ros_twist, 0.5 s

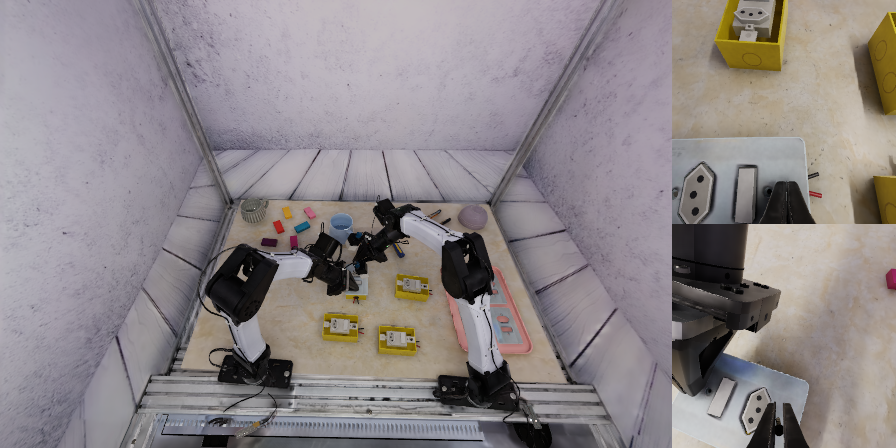R 343 37 98, -27 67 -69, 93 38 0, 4. L 261 39 62, 2 -73 -69, -100 -2 0, 0. Camera -186 57 890, 65 6 -76, 9 -100 0

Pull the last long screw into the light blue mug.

right_twist: {linear: {x: 0.215, y: 0.056, z: 0.082}, angular: {x: 0.05, y: 0.01, z: -1.18}}
right_gripper: {position: 0.000}
left_twist: {linear: {x: -0.014, y: 0.018, z: 0.076}, angular: {x: 0.02, y: 0.12, z: 0.05}}
left_gripper: {position: 0.013}
